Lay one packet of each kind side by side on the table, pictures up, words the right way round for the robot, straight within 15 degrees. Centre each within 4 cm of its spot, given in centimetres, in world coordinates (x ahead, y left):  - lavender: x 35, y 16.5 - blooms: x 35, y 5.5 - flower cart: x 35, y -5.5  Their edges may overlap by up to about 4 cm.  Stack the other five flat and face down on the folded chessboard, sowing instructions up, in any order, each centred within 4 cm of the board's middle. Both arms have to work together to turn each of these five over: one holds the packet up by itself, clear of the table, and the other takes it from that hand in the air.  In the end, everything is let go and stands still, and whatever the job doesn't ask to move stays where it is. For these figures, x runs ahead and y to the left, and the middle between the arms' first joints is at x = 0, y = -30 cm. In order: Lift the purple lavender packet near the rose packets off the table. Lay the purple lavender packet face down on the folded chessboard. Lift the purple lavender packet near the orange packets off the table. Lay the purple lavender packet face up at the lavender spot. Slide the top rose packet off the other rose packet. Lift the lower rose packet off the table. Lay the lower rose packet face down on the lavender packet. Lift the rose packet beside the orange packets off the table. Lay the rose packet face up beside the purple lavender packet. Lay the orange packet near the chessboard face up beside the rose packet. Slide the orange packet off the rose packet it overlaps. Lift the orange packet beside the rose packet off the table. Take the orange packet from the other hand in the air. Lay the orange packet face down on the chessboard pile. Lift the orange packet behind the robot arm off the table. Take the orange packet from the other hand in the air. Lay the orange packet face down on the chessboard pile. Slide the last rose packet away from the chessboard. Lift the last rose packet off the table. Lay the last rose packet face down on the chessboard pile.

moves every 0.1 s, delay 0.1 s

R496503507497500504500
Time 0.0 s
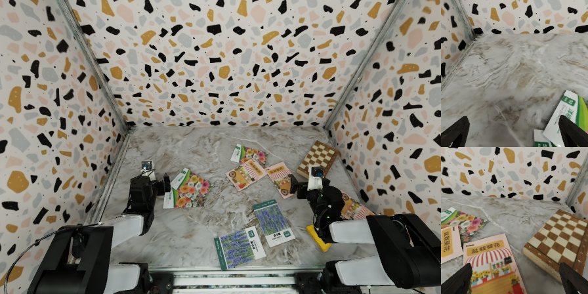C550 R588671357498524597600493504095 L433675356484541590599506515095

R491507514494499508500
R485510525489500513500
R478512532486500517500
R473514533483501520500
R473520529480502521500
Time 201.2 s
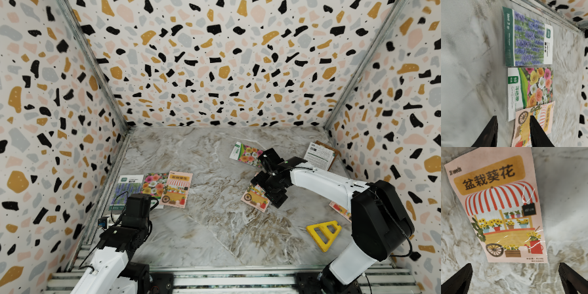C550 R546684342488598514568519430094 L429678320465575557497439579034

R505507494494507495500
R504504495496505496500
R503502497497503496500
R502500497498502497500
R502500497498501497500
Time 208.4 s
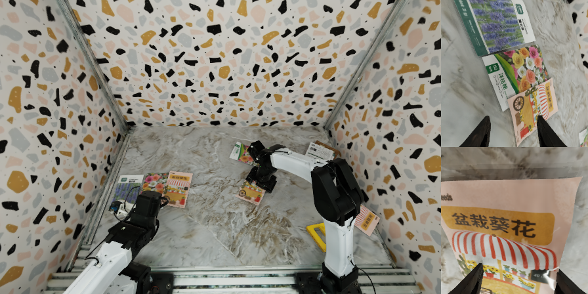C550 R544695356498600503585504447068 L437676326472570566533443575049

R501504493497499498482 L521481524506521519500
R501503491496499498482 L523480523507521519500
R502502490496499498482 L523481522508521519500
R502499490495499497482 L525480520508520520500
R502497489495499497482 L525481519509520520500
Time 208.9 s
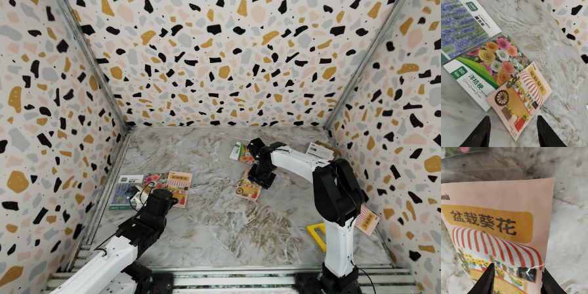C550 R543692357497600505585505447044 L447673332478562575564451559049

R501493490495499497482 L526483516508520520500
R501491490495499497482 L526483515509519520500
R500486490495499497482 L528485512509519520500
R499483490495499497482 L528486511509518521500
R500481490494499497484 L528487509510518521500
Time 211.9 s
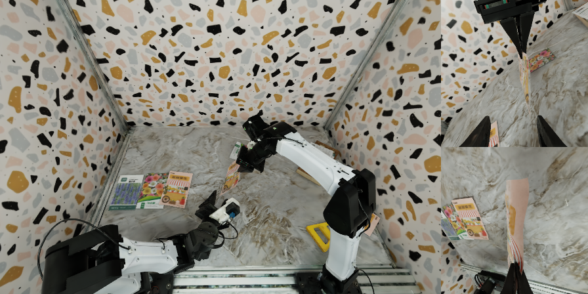C550 R520657354459591507587541472003 L502660328529514595574559468049

R496472499508497507498 L507493499504502500500
R497479500506498505498 L506493499503502498500
R498490500503499503498 L505493499503501498500
L504494500502501498500
R500504501 L504494500502501498500
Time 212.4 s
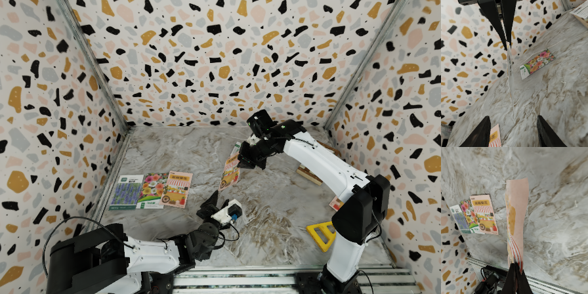C550 R519649353453587513584549478003 L503660327530512595572562469049

R501505501 L503495500
R501504501 L503496500
R501504501 L502497500
R500503501 L502498500
R500503501
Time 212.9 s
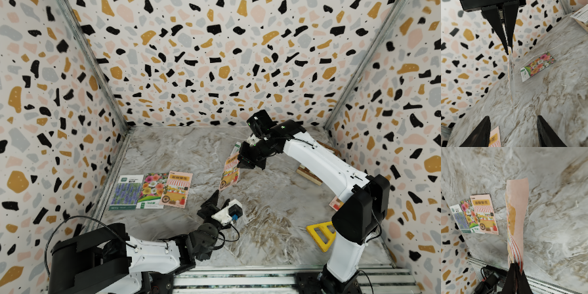C550 R518649353452587512584549478003 L503659327531510595573561470049

R500503501
R500503501
R500503501
R500503501
R500503501 L504502509
L506504517
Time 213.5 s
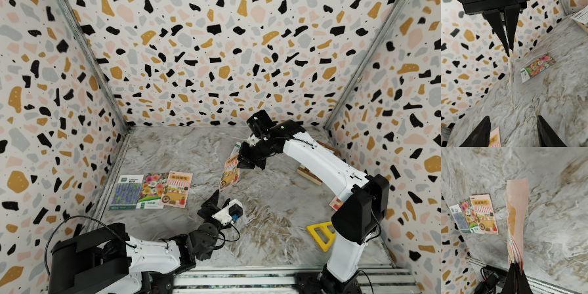C550 R518649353453587512584549478003 L504658327531510595573561470049

L506504519
L504502519499500500495
L504499515500501499495
L504499514
L503503512
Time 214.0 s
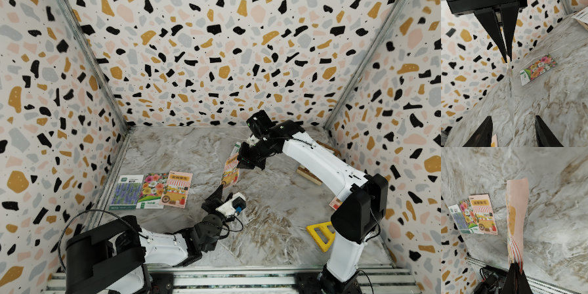C550 R518650353453587512585549478003 L507659334531511595573561469045

L502503511
L501501508
L501499508500500499491
L501500509500500500491
L501500510500500500494
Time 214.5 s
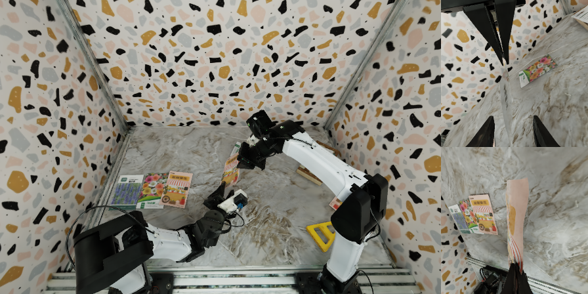C550 R518650353453587512585549478003 L508660336532511594573561468039

L499502508500500500483
L498502505500500500491
L498501503500500500492
L497500503
L497501503
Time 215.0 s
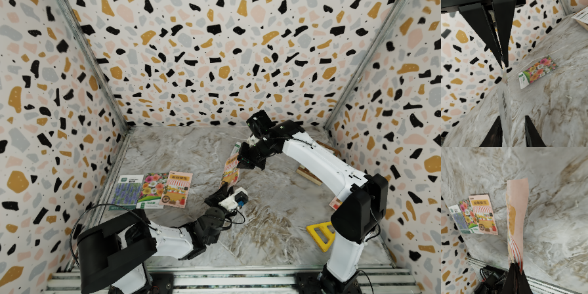C550 R518650353453587512584549478003 L509660338532511594573561468022

L497500502
hold
hold
L499501500500499500491
L499501500500499500491
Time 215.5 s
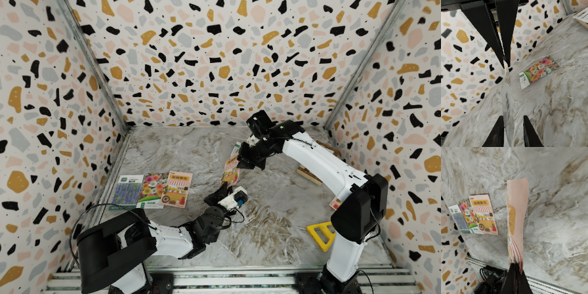C550 R518650353453587512584549478003 L508660339532511594573561468018

L499501500500499500488
L499501500500500500490
L500502499499500501494
L500502499
L500503499
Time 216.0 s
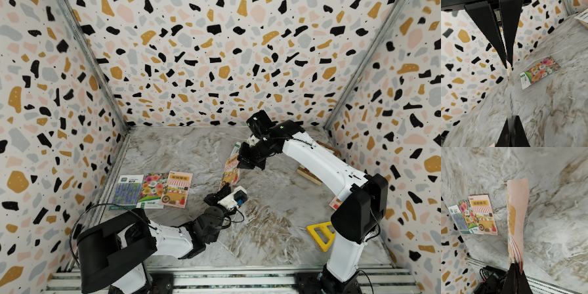C550 R519650353453587512585548477003 L508660339531510594574560469003

L500502499
L500502499
L500502499
L500502499
L500502500
L499502500
L499502500
L500502500
L500502500
L500502500
L500502500
L500502500
L500502500
L500502500
L500502499
L500502500
R500499500500499500538
R500499500500499500538
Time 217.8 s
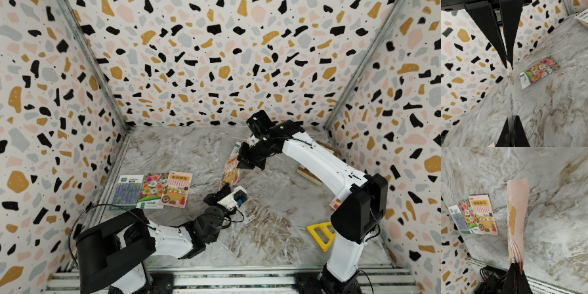C550 R518650353453587512585549477009 L508660339531511594573561468003

R500499499500499500525
R501503497 L501493500502500496497
R501504497 L501492500503500495497
R502504497 L501492501503500495497
R502504497 L501493501502500496497
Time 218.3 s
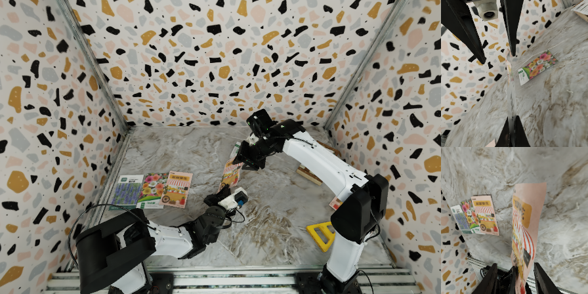C550 R518649354452587513584549479040 L508661339531514594571563467003

R501504497 L500496500501500497497
R501504497
R504497497
R508491496
R513478495
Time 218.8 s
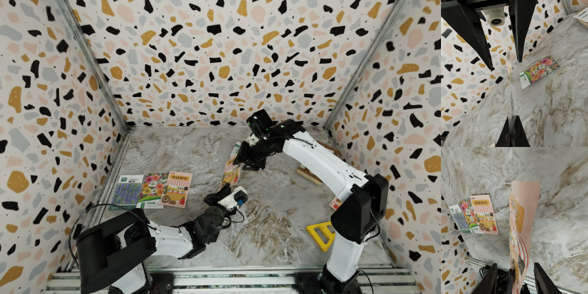C550 R519649353453588512585548479040 L508660339532511594573561468003

R517465496
R514469511506506505510
R510482523510512508510
R505497530512516511505
R501500538515519513500
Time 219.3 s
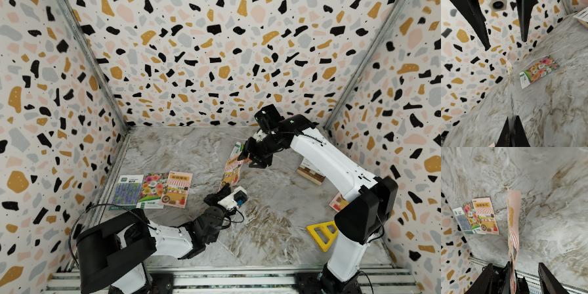C550 R524646355452587515583550475050 L508660339532511594573561468003

R500496542519520516500
R499490545521521518500
R501484542523521519500
R502480542524521520500
R505478537523521521500
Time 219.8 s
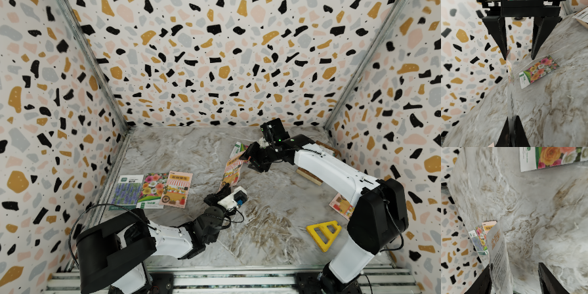C550 R526656363447578534569563464050 L508660339532511594573560468003

R508477534523521522500
R512476529522521522500
R516475526522521523500 L498498501
R520473521521522523500 L498497502
R524473517521522523500 L497496502502497499498
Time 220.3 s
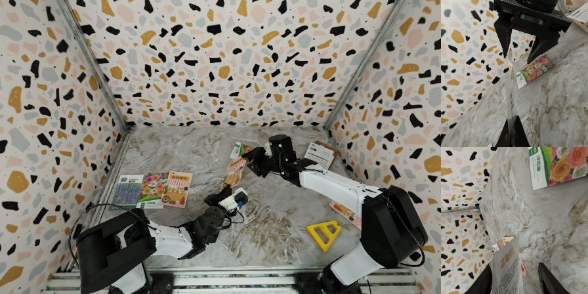C550 R528659367440558556546582466050 L509661338535513593571561465003

R527470511520521524500 L499494505499496491498
R529469506520520525500 L501491508497496483498
R530466499519519526500 L504488510494496476498
R530465493519517526500 L507486513493496471498
R528458488521515528500 L511486513493499470498
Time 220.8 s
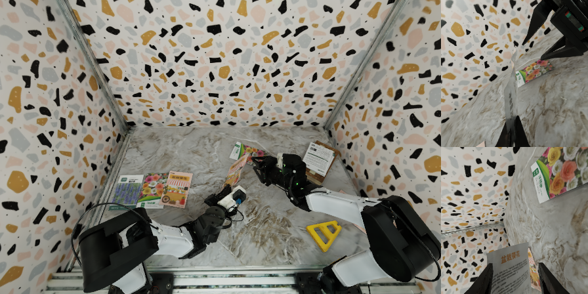C550 R537661364443536574520593470050 L509661339532512594579550466003

R526447486524513529500 L515491510491501471498
R521444489524511527500 L516494508491503472498
R517443492522509525500 L518493508490504472498
R511449498519506519500 L518495507490505473498
R508458500515505514500 L519496507490505473498
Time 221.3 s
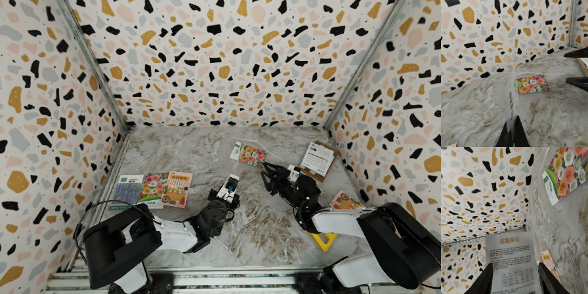C550 R545657358447512584494598482050 L512657343531508595593516468003

R506466502511504509500 L519498507489506473498
R506474502508503507500 L519498507489506473498
R505479501507502505500 L519496508489506473498
R505479501507502505500 L519496508489506474498
R504482500506502504500 L519497508489507474498
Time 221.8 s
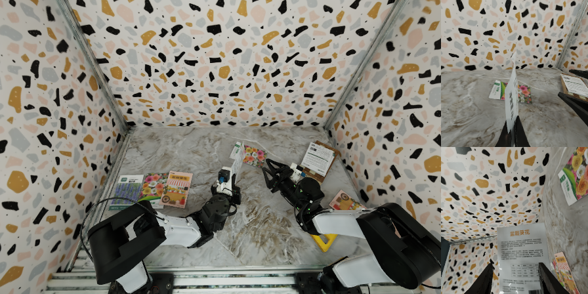C550 R546652358449503586487599489050 L515655347533507594593480468003

R502486500504501503500 L518499507488507475498
R502492499502501502500 L518499507488507475498
R501498500 L519499507488507475498
L519500507488507475498
R500503500 L518501507487507476498
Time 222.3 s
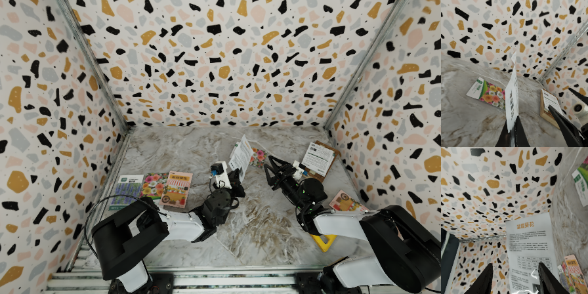C550 R547647358450497587483598494050 L519651350536505593579446472003

R500503500 L518500507487507476498
R499503500 L518499508488507476498
R499503500 L518500508487508476498
R499503500 L518502507487508476498
R499503500 L517501507487508476498
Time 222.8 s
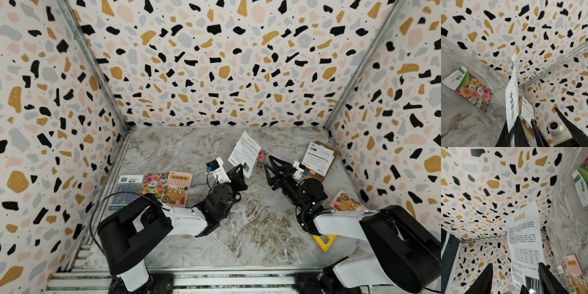C550 R547647358450497587483598494050 L522649353539503592556420479003

R499503500 L518500507487508476498
R499503500 L518500508487508476498
R500503500 L517500507487508478498
R500503500 L515502505490508484498
R500503500 L515503504490508486498
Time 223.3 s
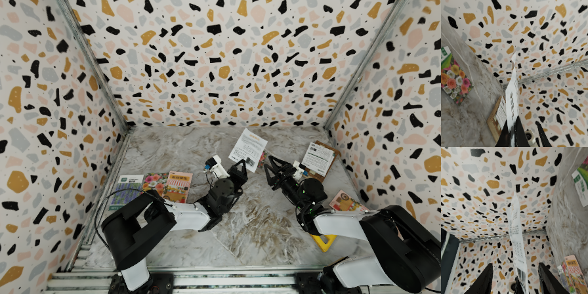C550 R547647358450497587483598494050 L525646357542501591526404488003

R499502500 L515503504490508486498
R500502500 L515503504491508487498
R500502500 L514503504491507487498
L514504504491507488498
L513503503493507492498
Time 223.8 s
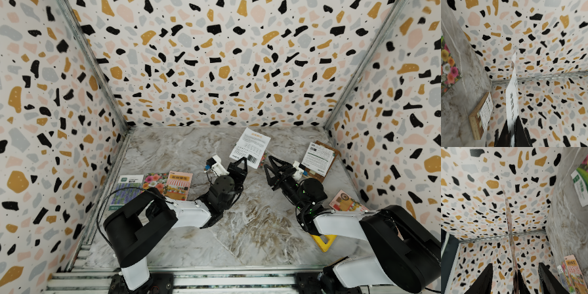C550 R547647358450497587483598494050 L526645358544500590506400497003

L512503502495507497498
L511505500497506500498
L511506499498506502498
L511505499498506503498
L511505499498506503498
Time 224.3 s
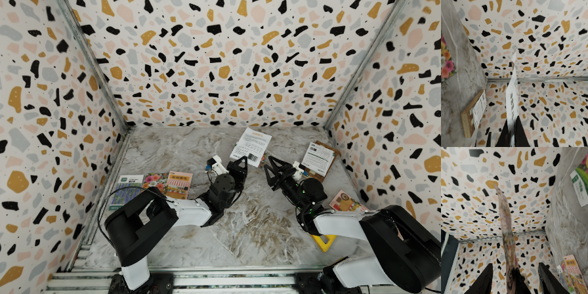C550 R547648358450498587483598493050 L527644359545500589499400500003

L509505499499505503498
L506504500499503502498
L503504500
hold
hold
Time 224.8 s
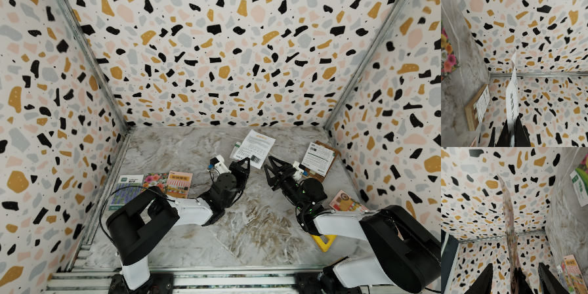C550 R547648358450498587483598493050 L530646359549502587501400502003

L499498501
L499498501
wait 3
R494499510
R490498517
R487495522
R488488522503500501496
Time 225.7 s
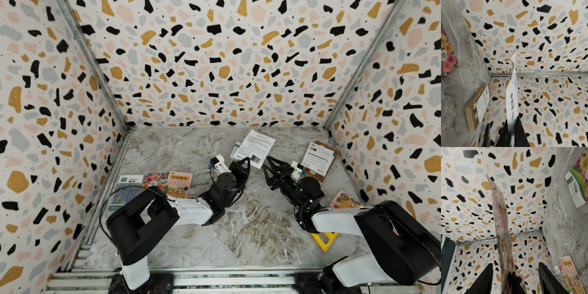C550 R546650360450500587484598491050 L530646359549502587501400502003

R489487518504500501500
R491490515503500501500
R492491513
R493490512
R494489509
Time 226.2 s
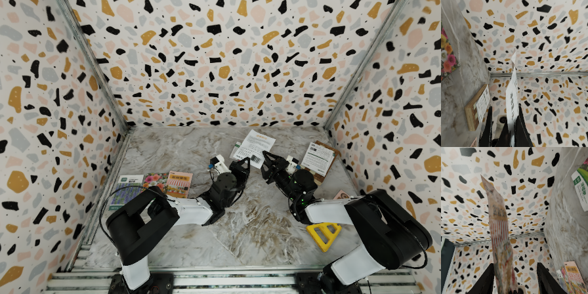C550 R543650366450500587484598491046 L530646359549502587501400502003

R494490509503501501491
R493491510502501500491
R493491511502501500493
R495491509502501500482
R497492506502501500484
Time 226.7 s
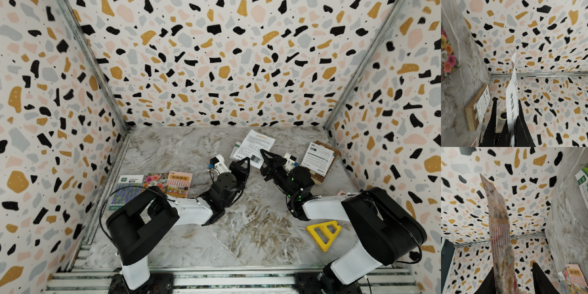C550 R541649369450499587484598492033 L529646359549502587502400502003

R497494504502501500492
R497496503 L500497499
R497496503 L500497499
R497496503 L500497499
R498496503501500500491 L501497499
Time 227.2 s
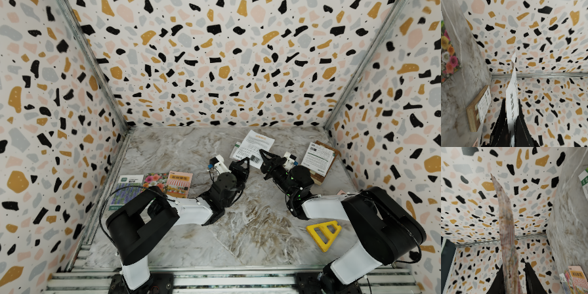C550 R541648369451498587484598493021 L529646359549503587502400502003

R498497502501500500491 L501497499
R499499501500500500488 L501497498
R500501500500500500490 L501498498
R499503499499499500493 L501498498
R499503499498499501495 L501498499
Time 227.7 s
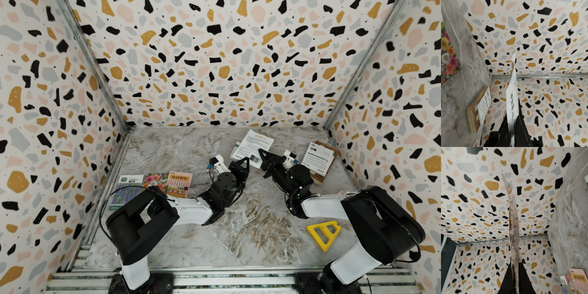C550 R541646370451496587485599496006 L529646359548503588502400502003

R500503499498499501495 L501498499
R500502499498499501495 L500498499
R500502500 L501498499
R500502500 L500498499
R500502500 L501498499
R500502500
L500498499
L500498500
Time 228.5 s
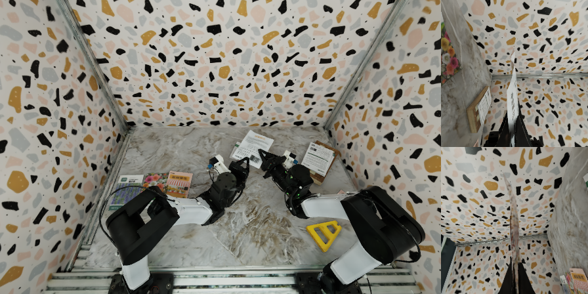C550 R540647370451497587484599495006 L529646359548503588503400502003

L500497500
L501497500
L501497499
L501497499
L501497500
L500497500
L500497500
L500497500
L500497500
L500497500501500499538
L500497500501500499538
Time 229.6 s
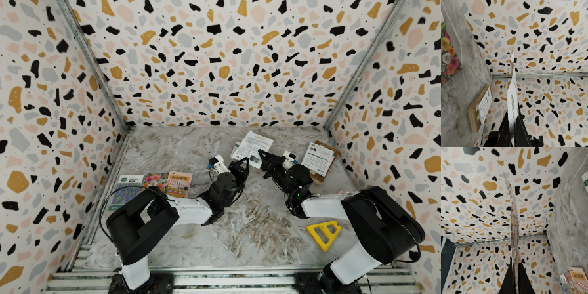C550 R540647370451498587484598493006 L529646359549502587501400502009

R500497500 L500503500499499502524
R502493500504501500496 L498513502497498506500
R502493500504501500496 L498514502496498507500
R502494500504501500496 L498514502496498507500
R501494500504501500496 L498514502497498507500
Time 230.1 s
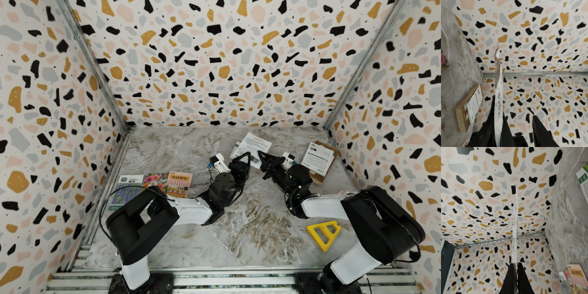C550 R540648370450500587483598490005 L529642359550497587496400499039

R501495500503501499497 L498510502498498506500
R501497500 L498507501499499504500
L495504494
L492502488
L486501476
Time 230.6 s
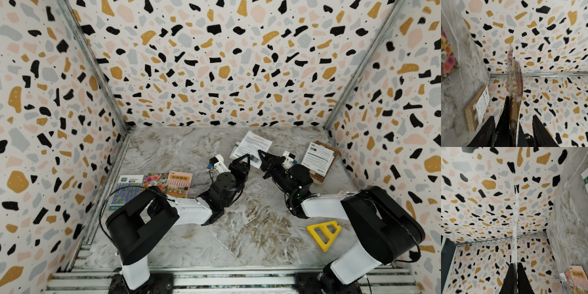C550 R540647370450498586484598493005 L529646359549502587501400501039

L482500467
R513503507500504499497 L487498474
R524507514500506497497 L493495486
R535510519500509496497 L497495496502499497500
R539514521499509495497 L498498497
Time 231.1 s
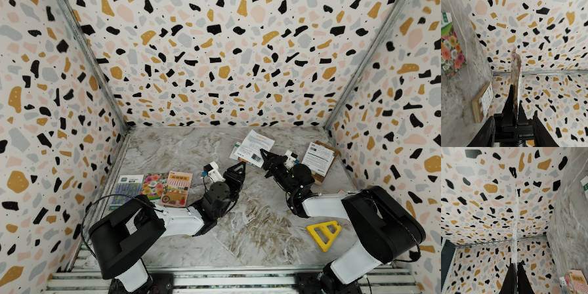C550 R544648372453498588485599495005 L524646351549503587503400502039

R537514520498508494497 L499498497
R523509514499504496497 L500498496
R523508513499504496497 L500499497
R526509514499504496497
R534511517499506495497
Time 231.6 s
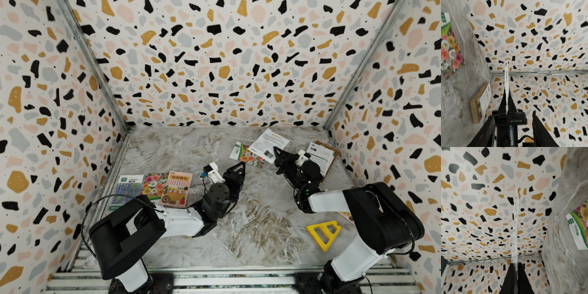C550 R558652378465501593490599495005 L524645350549502587502400501039

R526508514499504496497
R525507512499504496497
R527507511499504496497
R534511512498505495497
R527510510497504496497
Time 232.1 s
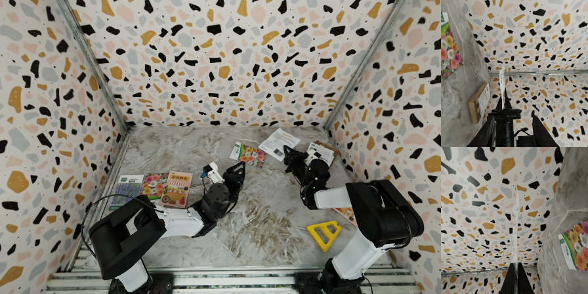C550 R572655383474504596495600495005 L524645350549501587501400501039

R527510509497504496497
R528511508497504496497
R535515509496505496496
R528514507496504497496
R528514506496504497496
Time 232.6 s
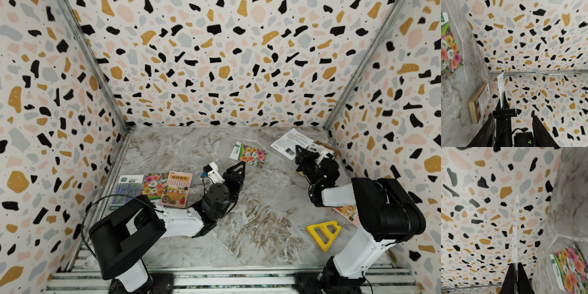C550 R587658386484506599499600493005 L524645350549501587501400501039

R529513505496504497496
R536516506496505497496
R529514505496504498496
R528514503496504498496
R529514501496504497496
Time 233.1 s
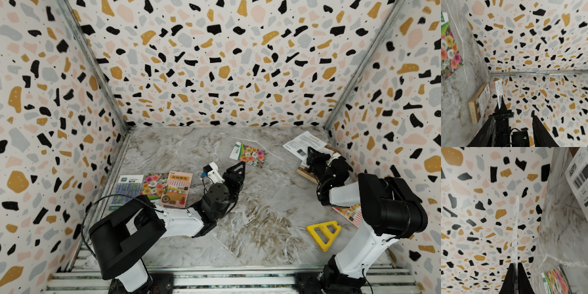C550 R601662387494509599502600491005 L524645350549501587501400501039

R536516501496505497496
R529514502496504498496
R528515500496504498496
R529515499496503498496
R535518498496504497496
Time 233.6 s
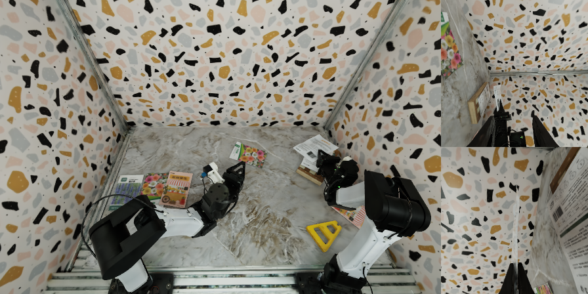C550 R613666386503512599505599488005 L524645350549501587500400501039

R528515498497503498496
R524516498497503498496
R522516498498502498496
R515520500
R510522501
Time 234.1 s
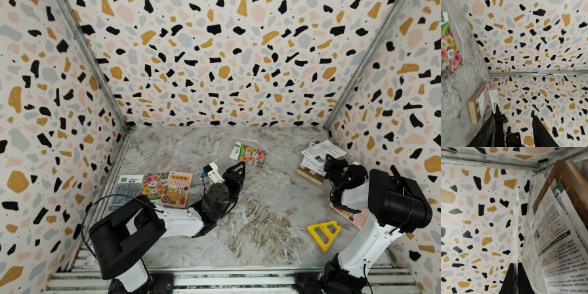C550 R625672384510517598507598483005 L524645350549501587500400501039

R503519502
R499514503
R499506504497499497514
R498502505491499495508
R499501505486499493517
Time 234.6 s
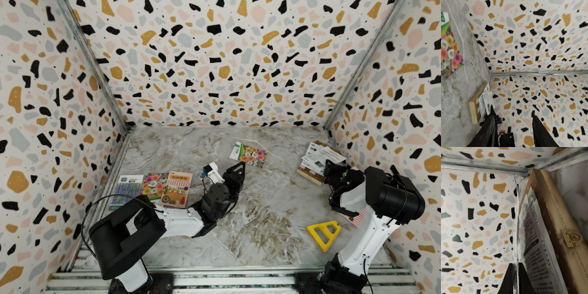C550 R627681383511520597508597479011 L524645350549501587501400501039

R498499505483499492510
R498501504481499491517
R498508501479500492510
R504511485483500495505
R511509469487500498500
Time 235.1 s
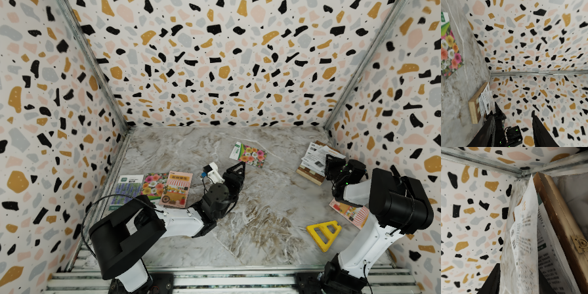C550 R627678385513534593519591464034 L524645350549501587501400501039

R509507472492500500500
R510498472494500501500
R505490476497498501500
R501489481497497501500
R498485486498498502500
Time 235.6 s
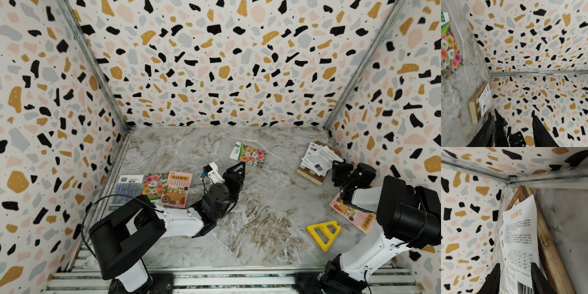C550 R632677376516540590521588457034 L524645350549501587501400501039

R495488490497498502500
R493489490497498503500
R494489491497498503500
R495492492497498503500
R496495492497499503500
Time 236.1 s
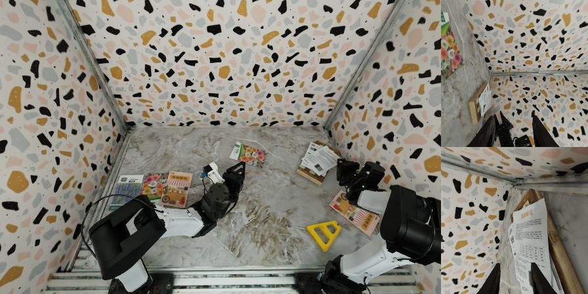C550 R631670374515539591522588458034 L524645350549501587501400501039

R497495494497499502500
R497493494498499502500
R497492495498499502500
R498491496
R498493497
